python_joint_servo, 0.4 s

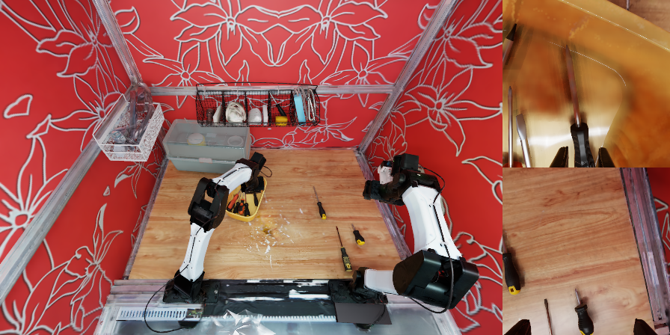R joints -16 77 75 -63 -2 -3, 292 -394 215, 41 -11 -91, -24 -97 1, 70. L joints -28 128 102 -51 2 -32, 423 69 44, 18 -13 -98, 3 -99 13, 21. Camera -124 78 890, 64 1 -77, 0 -100 -1
right.servo_j([-0.278, 1.337, 1.302, -1.106, -0.034, -0.053])
right.gripper.move(0.070)
left.servo_j([-0.496, 2.237, 1.782, -0.884, 0.027, -0.555])
left.gripper.move(0.021)

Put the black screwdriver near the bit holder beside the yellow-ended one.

left.servo_j([-0.493, 2.274, 1.734, -0.820, 0.028, -0.543])
left.gripper.move(0.022)
